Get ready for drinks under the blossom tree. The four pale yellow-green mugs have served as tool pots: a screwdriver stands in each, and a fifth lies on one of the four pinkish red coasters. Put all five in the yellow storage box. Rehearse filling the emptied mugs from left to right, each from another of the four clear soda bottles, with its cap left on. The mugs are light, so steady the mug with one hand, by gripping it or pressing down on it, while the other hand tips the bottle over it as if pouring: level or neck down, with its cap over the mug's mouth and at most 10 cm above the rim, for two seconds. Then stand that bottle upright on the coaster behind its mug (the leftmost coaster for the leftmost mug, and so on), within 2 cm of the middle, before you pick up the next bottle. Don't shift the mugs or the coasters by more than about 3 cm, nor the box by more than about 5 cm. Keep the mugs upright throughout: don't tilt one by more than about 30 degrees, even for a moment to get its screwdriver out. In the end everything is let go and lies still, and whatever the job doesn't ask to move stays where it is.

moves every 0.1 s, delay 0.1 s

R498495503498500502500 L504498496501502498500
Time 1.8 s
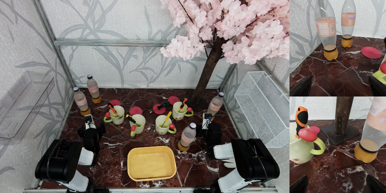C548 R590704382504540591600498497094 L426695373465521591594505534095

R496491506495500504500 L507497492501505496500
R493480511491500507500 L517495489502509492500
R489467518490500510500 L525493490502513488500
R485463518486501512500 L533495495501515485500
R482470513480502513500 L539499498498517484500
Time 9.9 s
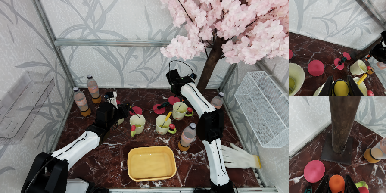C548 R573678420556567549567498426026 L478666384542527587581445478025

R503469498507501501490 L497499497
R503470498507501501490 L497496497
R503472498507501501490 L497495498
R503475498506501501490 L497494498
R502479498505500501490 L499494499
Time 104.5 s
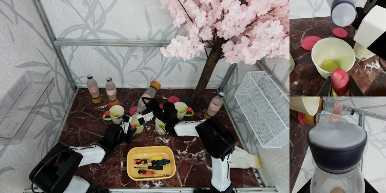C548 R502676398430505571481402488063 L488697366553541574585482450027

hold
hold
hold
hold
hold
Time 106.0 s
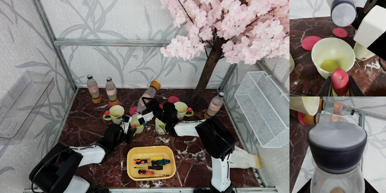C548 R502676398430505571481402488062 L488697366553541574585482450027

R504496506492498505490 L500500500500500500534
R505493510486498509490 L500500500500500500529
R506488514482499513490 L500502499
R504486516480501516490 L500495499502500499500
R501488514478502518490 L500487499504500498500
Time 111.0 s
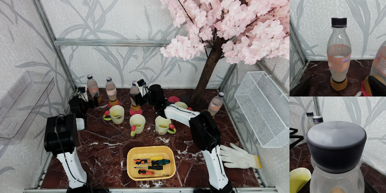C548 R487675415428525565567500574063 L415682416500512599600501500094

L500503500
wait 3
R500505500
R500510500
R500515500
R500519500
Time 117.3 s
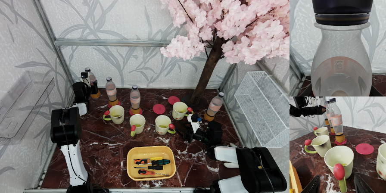C548 R550689365421521557561519577055 L416673437499513599600501501062

L500506500
L500506500
L500506500
L500505500
L500505500
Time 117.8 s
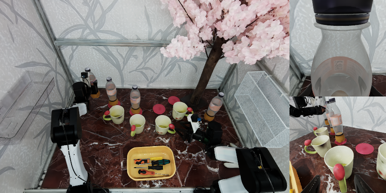C548 R550689365421521557561520577055 L416673437499513599600501501062

L500505500
L500505500
L500505500
L500504500
L500503500
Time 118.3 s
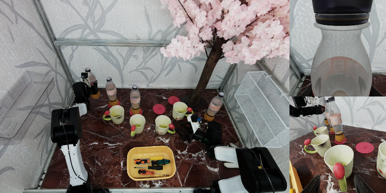C548 R550690365421522557561521576055 L416673437499513599600501501062

R500498500
R500498500
R500498500
hold
hold
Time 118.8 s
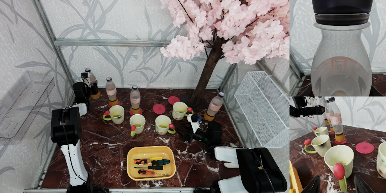C548 R550689365421522557561520577055 L416674437499514599600501501062

hold
R496503503501500501500 L503499493498500503490
R492508506 L507496486497500507490
R487514511 L512491475495500512490
R485518514 L516477466496500517490
R487513515503502501500 L518462462498501521490
R490505517505502501500 L518456461499501523490
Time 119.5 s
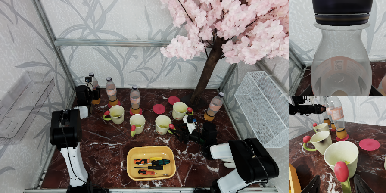C548 R546696366420524555560523577055 L420678430498523597599511500062

R493498517507502501500 L518464462497502524490
R494495516507502501500 L518475462494502525490
R496494512506502501500 L520484463492502526490
R498494510504502501500 L522488463492502527490
R500494509504501501500 L525488464493503528490
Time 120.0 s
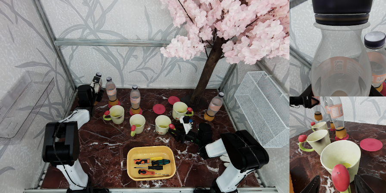C548 R543699368420523556560522577055 L430667417496525597592538494062

R500495508503501501500 L526488465494503528490
R500495507503501501500 L527488468496503528490
R500496507 L527489470497503529490
R500497506502501501490 L528491472498503529490
R500498504502500500490 L528492474499502528490
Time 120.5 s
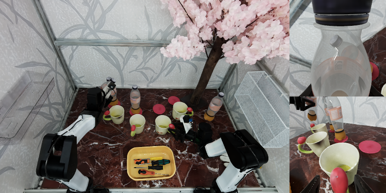C548 R543698370421522557561521577053 L445664406496529596574565483062

R500499502501500500460 L528492475500502527490
R500500501500500500460 L527492476501502527490
R500500500500500500472 L526492478501502526490
R500501500500500500474 L526492479502501525490
R501501500500500500474 L527493481502501523490
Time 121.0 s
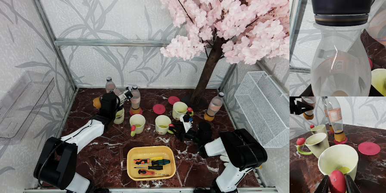C548 R543697370421521557561520577027 L462665399495529595547585476062

R500500500500500500474 L528494481502501522490
L527496483502501521490
L527500485501502520490
R501500500 L528505488500502519490
R501500500 L529507490500502519490
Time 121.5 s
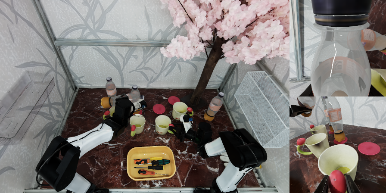C548 R543697370421521557561520577027 L478666392496528596521594473062

R500500499 L531506491501502518490
R500501499 L532501492502502516490
L533497493503502515490
L531492495504502513490
L520489498504500509490
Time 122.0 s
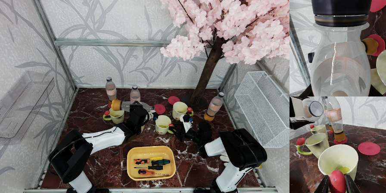C548 R543697370421521557561520577027 L493675387498531595495595469062

L515489499504499508490
L513489500504499507490
L514490500503499506490
L514491499503500505490
L510490501503499503490
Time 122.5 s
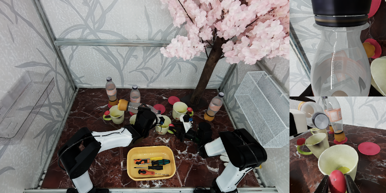C548 R543697370421521557561520577027 L501676385498530595483594470062

L506490501503499503490
L506489502503498502490
L507488501503499502490
L509488501503499502490
L508489501503499502490
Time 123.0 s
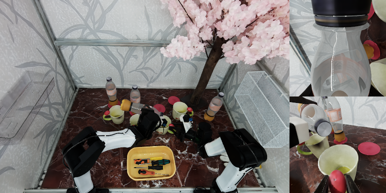C548 R543697370421521557561520577027 L505678384497529596477593471062

L506489502503499501490
L503488503
L500487503502498499490
L500486503502498498490
L500487503502498498490
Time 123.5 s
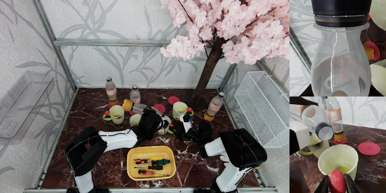C548 R543697370421521557561520577027 L507678384498529596475592471062

L500488503502498499490
L499490502
L498495501
L498499500
hold
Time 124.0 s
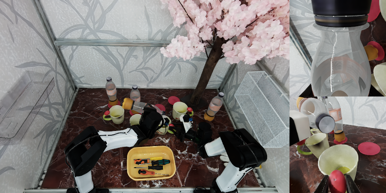C548 R543697370421521557561520577027 L507675384496527596476593473062

hold
hold
hold
hold
L500498500
hold
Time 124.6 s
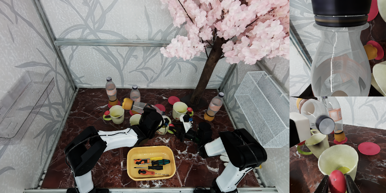C548 R543697370421521557561520577027 L507675384496527596476593472062

hold
hold
L500498500
hold
hold
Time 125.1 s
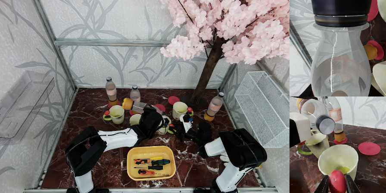C548 R543697370421521557561520577027 L507675384496527596476593472062

hold
hold
hold
hold
hold
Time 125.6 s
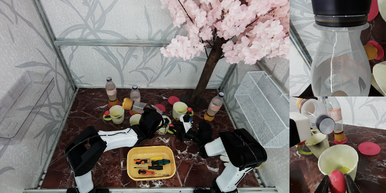C548 R543697370421521557561520577027 L507675384496527596476593472062

hold
hold
hold
hold
hold
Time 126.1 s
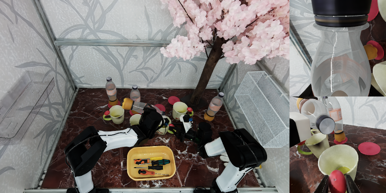C548 R543697370421521557561520577027 L507675384496527596476593473062

hold
hold
hold
hold
hold
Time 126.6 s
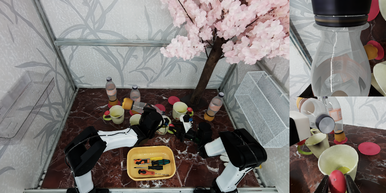C548 R543697370421521557561520577027 L507675384496527596476593473062

R500500500500500500534 L502498501500499495490
R500500500500500500534 L503495502499499491490
R500500500500500500529 L506492503499498483490
L507490503498498478490
R500491502503501500500 L509490502497498474490
R500482502506501501500 L510491502496498472490
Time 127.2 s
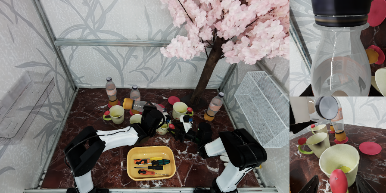C548 R542698370420521557560521577060 L508672385498527596490596473062

R501468502510501502500 L511491502496498471490
R502455502514501502500 L512492503495497471490
R509451503516504502500 L513493503495497471490
R516456505514506502500 L515493504495496471490
R529472509510510500500 L519496506495496471490
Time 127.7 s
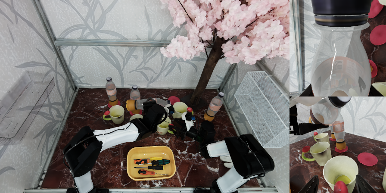C548 R543687370420512559560513579060 L513665387504529596523593471062

R538484512506514499500 L522499507495496471490
R543492512504515498500 L526504510495497472490
R543495511503516498500 L528512512494497474490
R544496511503517498510 L530517516494499474490
R544496510503517497510 L531517518495499474490
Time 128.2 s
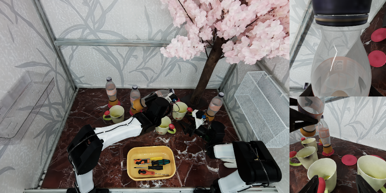C548 R558683374431509572573509568062 L519656391508526596557578474062

R545495510503517497514 L529517523495501473490
R546495510503518496509 L527516527496501472490
R546496509503518496514 L524516532497502471490
R546497508502518496510 L519516537498502471490
R547497508502518496513 L516518539498504470490
